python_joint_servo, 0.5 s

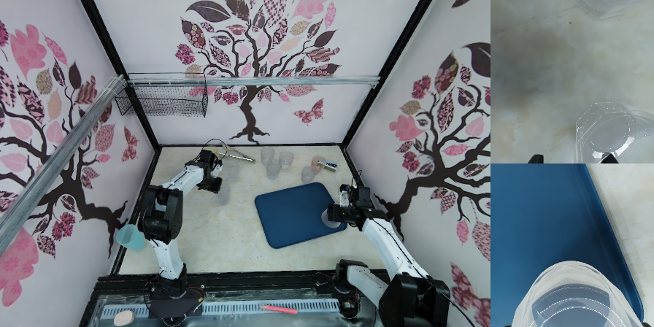R joints -9 58 35 -37 -1 -2, 247 -342 94, 50 -6 -86, -13 -99 -1, 70. L joints -15 107 77 -42 7 7, 398 193 75, 28 -17 -95, -37 -93 6, 35. Camera -132 69 878, 64 -2 -76, -3 -100 1
right.servo_j([-0.160, 1.010, 0.605, -0.640, -0.019, -0.034])
right.gripper.move(0.070)
left.servo_j([-0.261, 1.871, 1.345, -0.729, 0.115, 0.120])
left.gripper.move(0.035)

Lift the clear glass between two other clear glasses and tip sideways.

right.servo_j([-0.167, 1.017, 0.606, -0.630, -0.028, -0.048])
right.gripper.move(0.029)
left.servo_j([-0.263, 1.871, 1.343, -0.715, 0.115, 0.111])
left.gripper.move(0.036)
